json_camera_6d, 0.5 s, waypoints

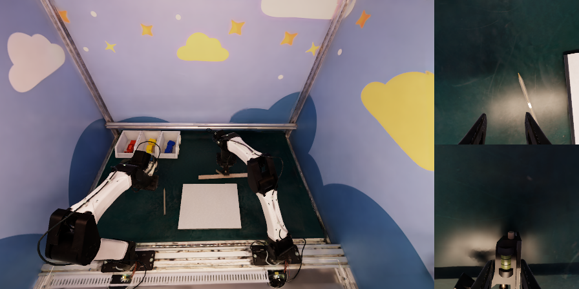R 49 119 1036, 0 57 82, 100 -4 2, 28. L -310 192 868, 2 38 92, 99 12 -7, 43. Camera 891, 3 -67 -74
{"right": {"position": [0.049, 0.119, 1.036], "rotation": [-0.044, -0.821, 0.569, 0.999, -0.038, 0.023], "gripper": 0.028}, "left": {"position": [-0.310, 0.192, 0.868], "rotation": [0.137, -0.916, 0.376, 0.990, 0.119, -0.070], "gripper": 0.043}}

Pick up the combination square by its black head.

{"right": {"position": [0.103, 0.102, 1.005], "rotation": [0.404, -0.782, 0.474, 0.913, 0.314, -0.261], "gripper": 0.000}, "left": {"position": [-0.310, 0.192, 0.868], "rotation": [0.137, -0.916, 0.377, 0.990, 0.119, -0.070], "gripper": 0.043}}
